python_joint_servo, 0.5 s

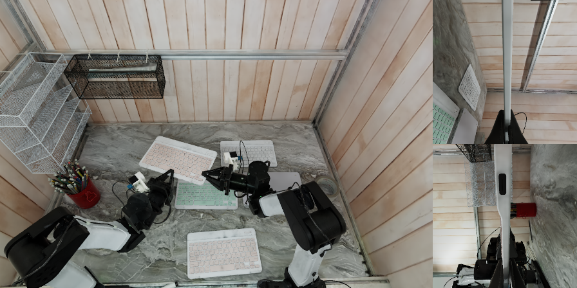R joints 21 102 37 63 -52 89, 334 -35 185, 29 96 -2, -3 -1 -100, 5. L joints -40 91 23 68 -19 -91, 344 84 184, 93 -37 -2, 2 1 100, 5. Camera -119 -60 908, 63 -2 -78, -2 -100 0
right.servo_j([0.367, 1.772, 0.642, 1.103, -0.915, 1.556])
right.gripper.move(0.005)
left.servo_j([-0.700, 1.597, 0.399, 1.183, -0.327, -1.586])
left.gripper.move(0.005)

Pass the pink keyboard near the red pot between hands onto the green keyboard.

right.servo_j([0.366, 1.771, 0.641, 1.103, -0.910, 1.559])
right.gripper.move(0.000)
left.servo_j([-0.690, 1.612, 0.417, 1.191, -0.310, -1.581])
left.gripper.move(0.000)
